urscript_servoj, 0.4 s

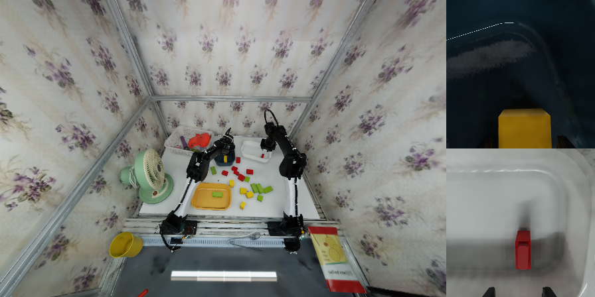R joints 5 138 135 -77 4 25, 503 -263 108, 21 -3 -98, -34 -94 -4, 29. L joints -30 144 121 -37 -4 -12, 534 25 32, 49 -17 -86, -28 -96 3, 42. Camera -148 66 854, 66 -1 -75, 1 -100 2
servoj([0.0807, 2.4106, 2.3543, -1.3362, 0.0729, 0.4367]) # right
rq_move(172) # right
servoj([-0.5225, 2.5054, 2.1090, -0.6413, -0.0704, -0.2070]) # left
rq_move(134) # left

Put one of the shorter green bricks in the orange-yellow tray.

servoj([0.1371, 2.2864, 2.1785, -1.3129, 0.0806, 0.3039]) # right
rq_move(131) # right
servoj([-0.5165, 2.4331, 2.1341, -0.7007, -0.0425, -0.2008]) # left
rq_move(133) # left
